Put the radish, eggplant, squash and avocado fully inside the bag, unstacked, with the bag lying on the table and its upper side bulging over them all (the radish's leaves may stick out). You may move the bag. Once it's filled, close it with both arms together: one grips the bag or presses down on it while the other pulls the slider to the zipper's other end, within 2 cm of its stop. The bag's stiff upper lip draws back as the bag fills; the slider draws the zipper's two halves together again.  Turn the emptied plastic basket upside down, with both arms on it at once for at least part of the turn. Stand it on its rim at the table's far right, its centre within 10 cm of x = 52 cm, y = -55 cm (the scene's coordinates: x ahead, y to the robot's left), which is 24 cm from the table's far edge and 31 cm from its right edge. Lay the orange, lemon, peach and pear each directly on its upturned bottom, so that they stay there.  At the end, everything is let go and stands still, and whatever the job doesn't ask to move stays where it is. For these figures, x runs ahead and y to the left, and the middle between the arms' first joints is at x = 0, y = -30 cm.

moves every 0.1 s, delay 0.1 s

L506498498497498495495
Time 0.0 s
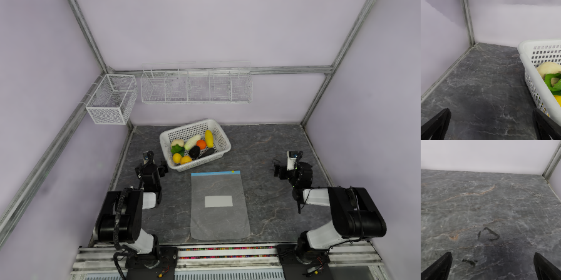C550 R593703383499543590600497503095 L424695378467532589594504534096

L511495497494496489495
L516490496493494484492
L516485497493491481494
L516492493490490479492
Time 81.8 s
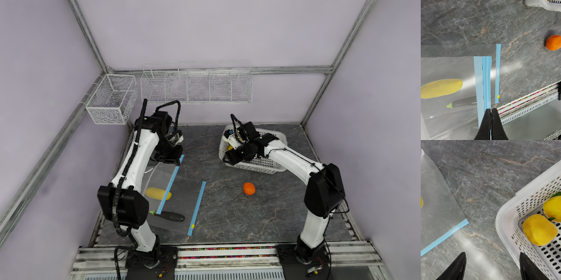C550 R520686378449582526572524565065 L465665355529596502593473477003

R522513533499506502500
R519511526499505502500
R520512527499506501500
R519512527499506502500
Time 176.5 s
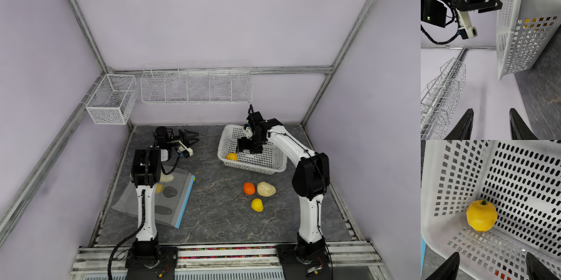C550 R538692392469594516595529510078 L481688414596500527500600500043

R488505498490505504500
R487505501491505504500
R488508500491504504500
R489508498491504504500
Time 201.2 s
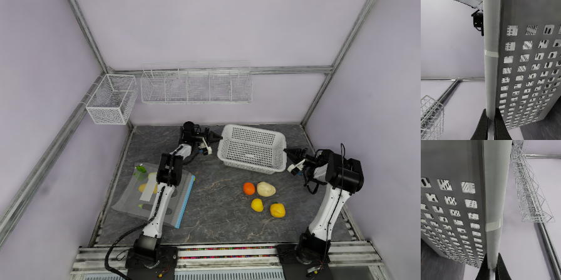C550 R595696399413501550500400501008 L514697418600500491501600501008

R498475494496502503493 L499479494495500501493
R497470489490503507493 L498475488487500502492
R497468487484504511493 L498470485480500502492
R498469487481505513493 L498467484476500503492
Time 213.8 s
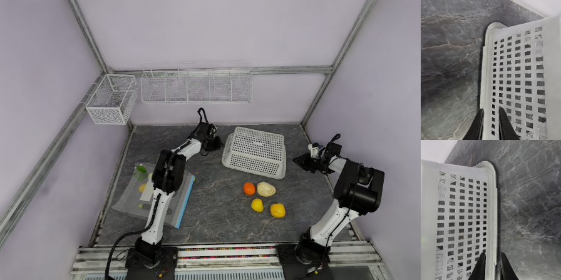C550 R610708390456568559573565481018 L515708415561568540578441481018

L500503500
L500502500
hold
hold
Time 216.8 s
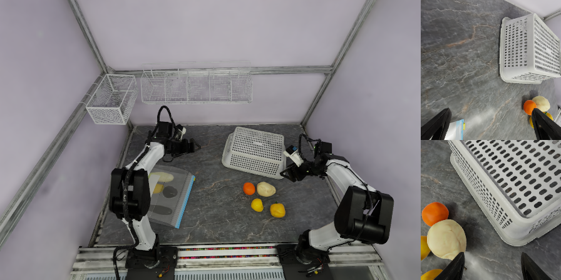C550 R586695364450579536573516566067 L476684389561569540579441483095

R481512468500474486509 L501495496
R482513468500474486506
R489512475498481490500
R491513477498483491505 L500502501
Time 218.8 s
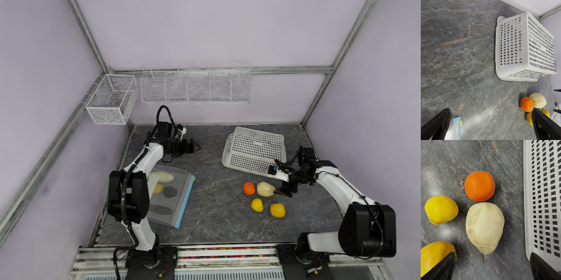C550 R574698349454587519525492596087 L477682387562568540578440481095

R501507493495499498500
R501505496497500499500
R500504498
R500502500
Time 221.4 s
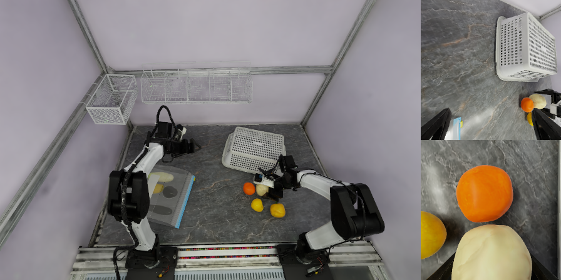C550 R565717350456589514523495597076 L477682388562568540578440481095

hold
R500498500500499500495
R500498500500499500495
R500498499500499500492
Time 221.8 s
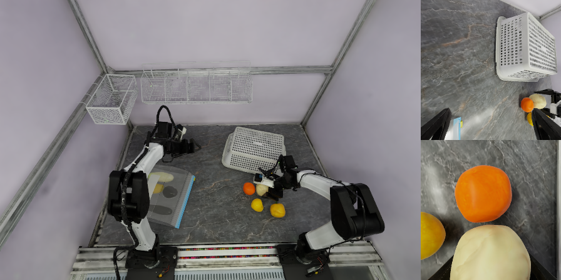C550 R565717350456589515523495597073 L477682388562568540578440481095

R500498500500499501492
R500498500500499500492
R500499500500499500492
R500499500500500501492
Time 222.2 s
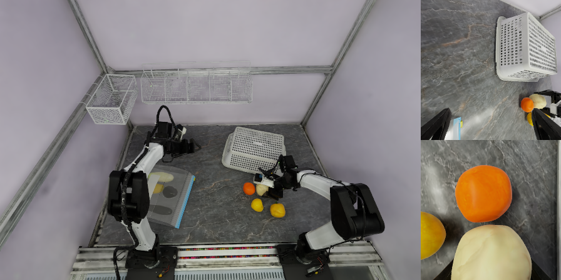C550 R565717350456589515523495597066 L477682388562568540578440481095

R500498500500500501492
R500498500500500501495
R499499500500500501506
R499483501
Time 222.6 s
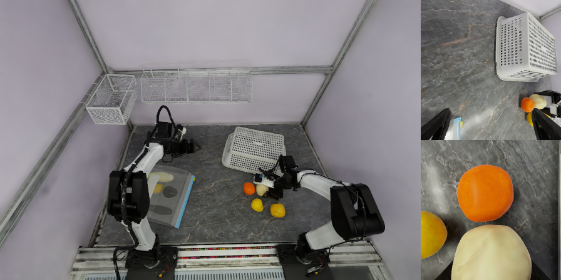C550 R565716350456589514523496597065 L477682388562568540578440481095

R499468501
R499454502
R499449501
R500468496
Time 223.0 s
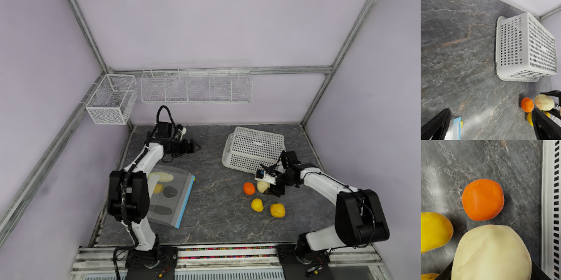C550 R564704352456588517523492597065 L477682388562568540578440481095

R500487492496500500500
R500500492495500500500
R500502496497500500500
hold
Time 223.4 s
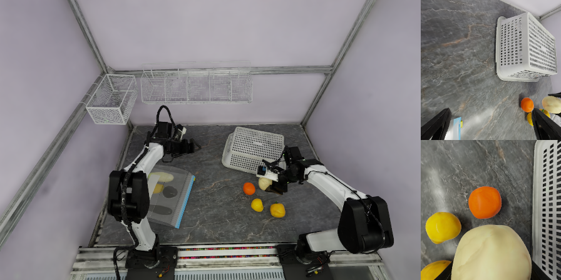C550 R564701350456589515523495597065 L477682388562568540578440481095

hold
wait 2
R503487519500505500500
R508473537500510500500
R511462552500514500500
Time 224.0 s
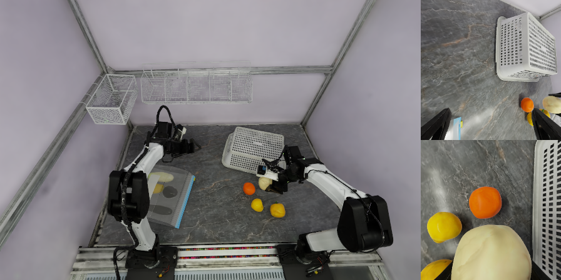C550 R564697354456588516524494597065 L477682388562568540578440481095

R515461553499517500500
R517467549496518499500
R518473547494519498500
R518481544494519498500
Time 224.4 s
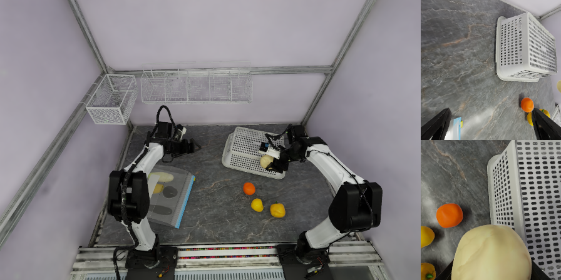C550 R566684372457587525536492593065 L477682388562568540578440481095

R518488540494518498500
R517492536494516498500
R517495537495516499500
R517497539496516499500
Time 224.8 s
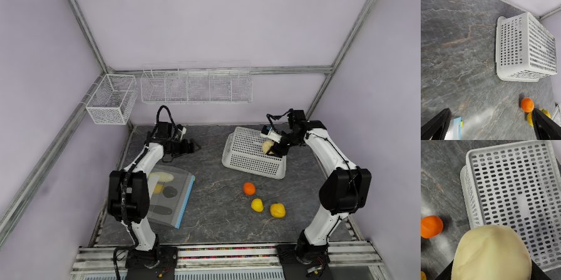C550 R569678387461587529549494587065 L477682388562568540578440481095

R517499540497516499500
R517502542497515499500
R517503542497515499500
R516505536497514499500
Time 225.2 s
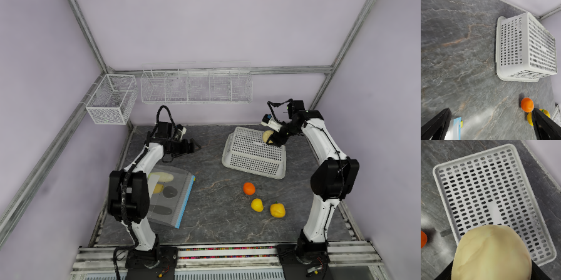C550 R572675403464587533560495580065 L477682388562568540578440481095

R515514527497511498500
R513521519497509498500
R512523516498507498500
R511521517499506498500
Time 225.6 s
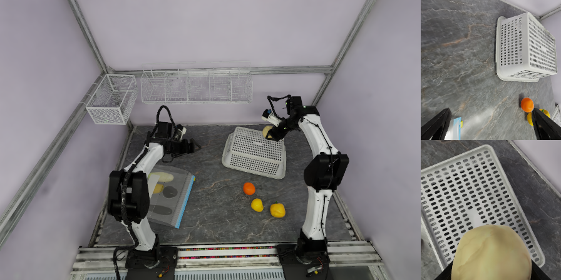C550 R574679409466588533565497576065 L477682388562568540578440481095

R510516519501506498500
R510512519502505498500
R509507516503505498500
R508506513503504498500
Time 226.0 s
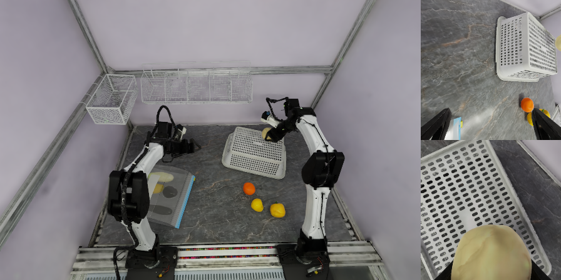C550 R575684412467589531566499575065 L477682388562568540578440481095

R508508511503504498500
R508511510502504498500
R508515509501504498500
R508515507501504498500
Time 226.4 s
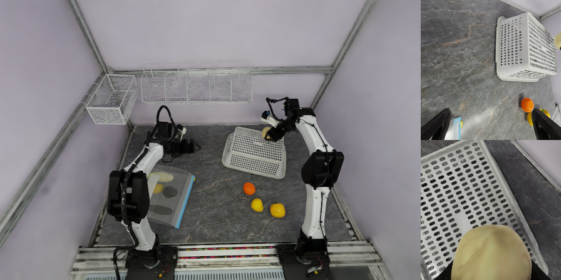C550 R575685413467588533567497574065 L477682388562568540578440481095

R508513506501504498500
R508510506501503498500
R508505506502503498500
R507503506502503498500
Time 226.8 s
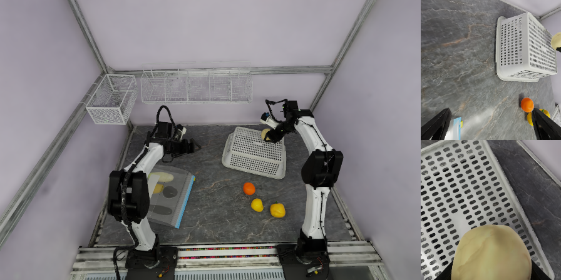C550 R575687413467589532567498574065 L477682388562568540578440481095

R507503506501503498500
R507504505501503498500
R506503505501503499500
R505503504
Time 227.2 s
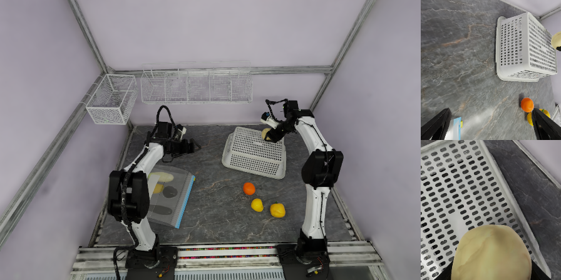C550 R576687414468589534568496574065 L477682388562568540578440481095

R503503502
R501503500
R499503499
R499502499
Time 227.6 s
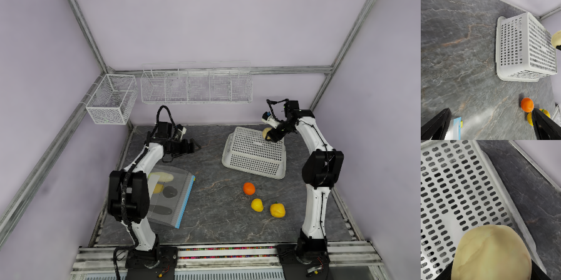C550 R577688415469589535569495572065 L477682388562568540578440481095

hold
hold
hold
R499500500500500500514
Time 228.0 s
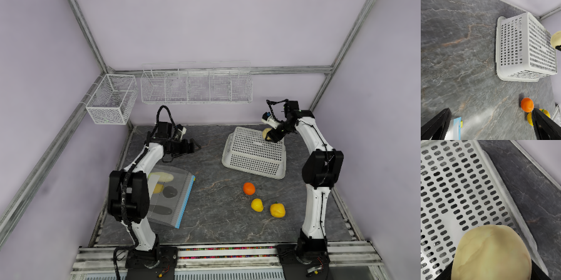C550 R577688415469589535569496572065 L477682388562568540578440481095

R499500500500500500514
R499500500500500500509
hold
hold
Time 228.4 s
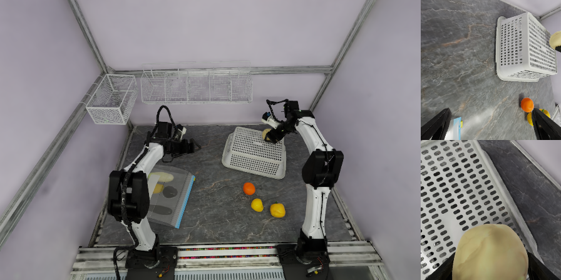C550 R577688415469589535569496572078 L477682388562568540578440481095

hold
R503479495502500500500
R507458490504500500500
R504455476504500501500
R501453464505500501500
R499462466504500501500
R495474467504500502500
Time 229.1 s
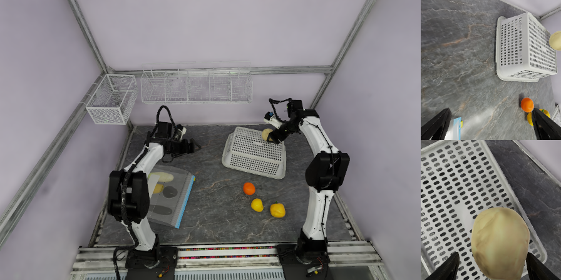C550 R578682408470589534570496572078 L477682388562568540578440481095

R491490468503500502500
R491501468
R489498469502500503500
R486494470504500503500
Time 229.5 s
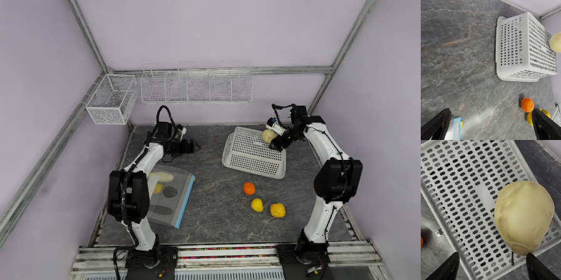C550 R578682397470590532571499571078 L477683388562568540578440481095

R484495466503500503500
R483494465503500504500
R484496465504500504500
R485498464503501504500
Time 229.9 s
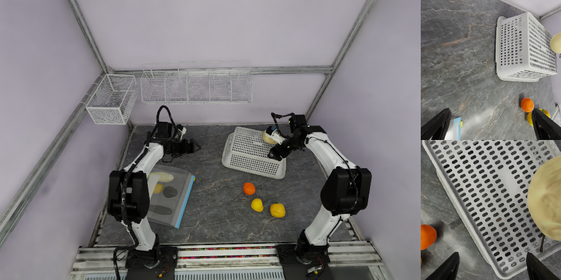C550 R575685384469590531572501570078 L477683388562568540578440481095

R484500463503501504500
R483499464503500504500
R484501464502500504500
R485502464501501504500
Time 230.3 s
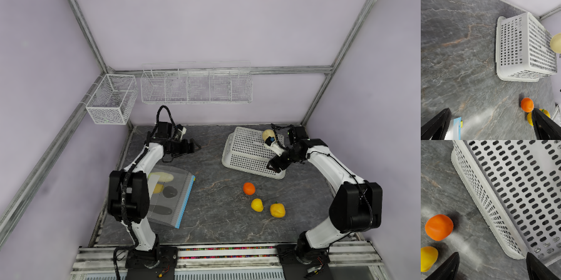C550 R571689369467590529572504569078 L477683388562568540578440481095

R485503463501501504500
R485504463501501504500
R485504463501501504500
R486505463500501504500
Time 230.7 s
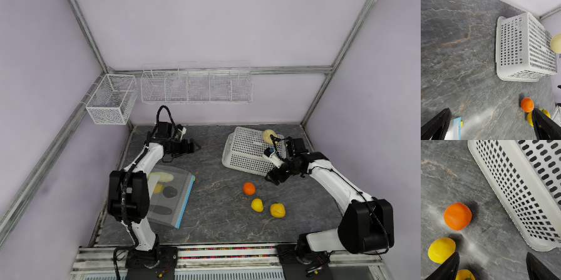C550 R568692357465590528573507568078 L477683388562568540578440481095

R487506463500501503500
R487507463500502503500
R488508463500502503500
R489508465499502503500
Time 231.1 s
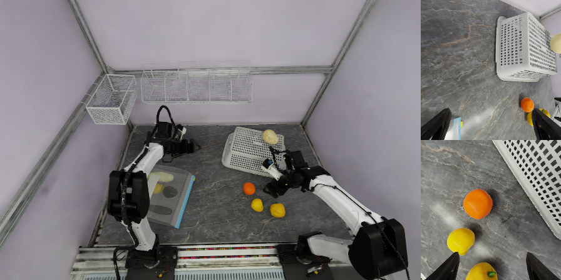C550 R564696344463589526573510568078 L477683388562568540578440481095

R493505477500502502500
R494503481500502502500
R494503483
R494504482500502501500
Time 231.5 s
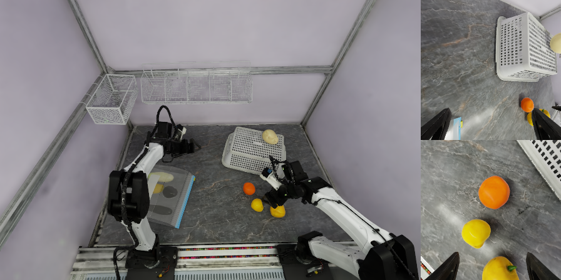C550 R562699334462589525573513567078 L477683388562568540578440481095

R495503484
R497502488500502501500
R498502490
R498502491
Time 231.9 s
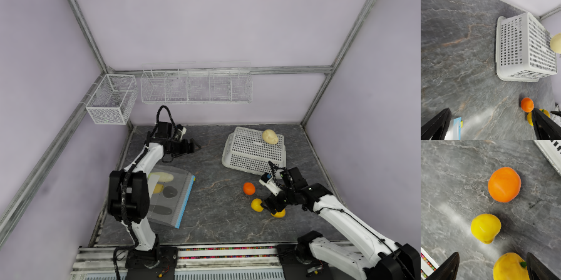C550 R561700330461589525574514566078 L477683388562568540578440481095

R497502491
R497502491500500501500
R498501492
R499500494
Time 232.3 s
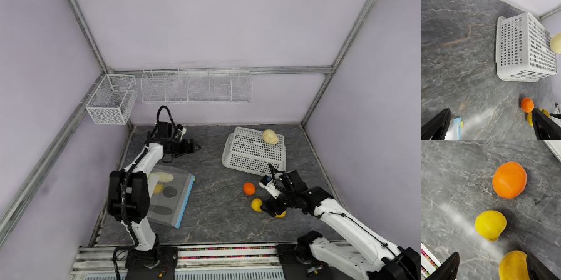C550 R560701327461589525574515565078 L477683388562568540578440481095

R499500496
R499500497
R499500498
R499500498
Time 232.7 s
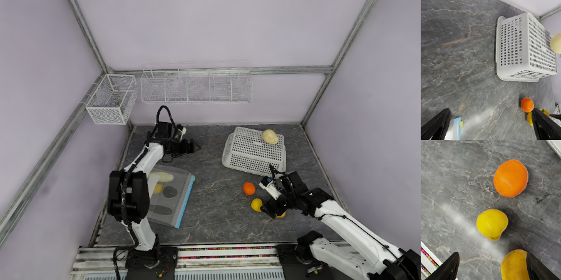C550 R560701327461589525575515565078 L477683388562568540578440481095

hold
hold
hold
hold
